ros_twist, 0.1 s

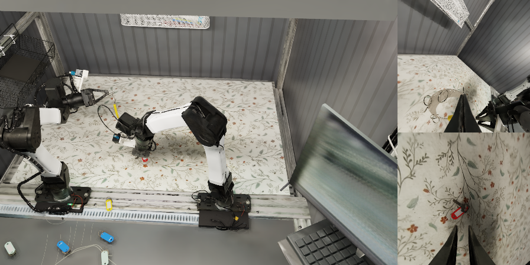R 187 25 68, 36 19 -91, 93 -12 34, 20. L 334 181 238, 47 -88 -4, -71 -41 57, 1. Camera -612 -248 1045, 68 4 -73, 6 -100 0

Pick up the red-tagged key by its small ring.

right_twist: {linear: {x: 0.011, y: 0.003, z: -0.017}, angular: {x: -0.02, y: 0.01, z: 0.04}}
right_gripper: {position: 0.019}
left_twist: {linear: {x: 0.000, y: 0.000, z: 0.000}, angular: {x: 0.00, y: 0.00, z: 0.00}}
left_gripper: {position: 0.000}
